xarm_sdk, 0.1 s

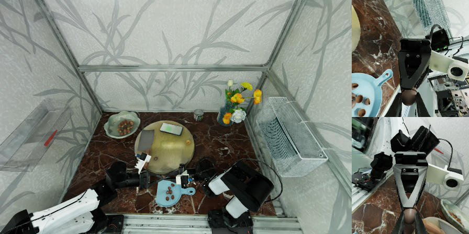R 148 -10 188, -6 100 6, 87 2 50, 16. L 143 17 194, 11 -97 -21, -48 -24 85, 18. Camera -112 -62 888, 67 -1 -75, -3 -100 -2
right.set_servo_cartesian([148.3, -10.5, 187.9, 83.3, -59.7, -170.6])
right.set_gripper_position(137)
left.set_servo_cartesian([142.6, 16.7, 193.6, 104.1, -29.2, -0.4])
left.set_gripper_position(158)

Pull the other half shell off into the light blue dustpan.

right.set_servo_cartesian([150.0, -13.7, 182.8, 84.9, -60.9, -172.7])
right.set_gripper_position(0)
left.set_servo_cartesian([143.5, 24.9, 191.8, 104.4, -29.4, 0.5])
left.set_gripper_position(78)
